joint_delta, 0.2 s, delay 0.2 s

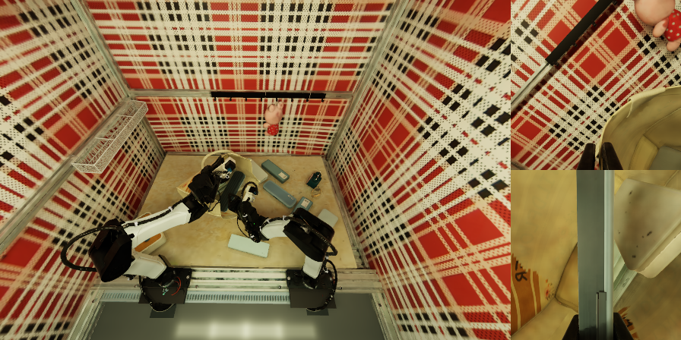R joints 55 101 42 47 20 65, 325 47 150, 82 53 -21, 11 -51 -85, 19. L joints -40 83 53 36 -33 48, 396 85 338, 99 -15 7, -6 -71 -71, 5. Camera -121 -65 895, 64 0 -77, 1 -100 1

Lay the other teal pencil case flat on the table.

R517436473482531486481 L496503497493504496495
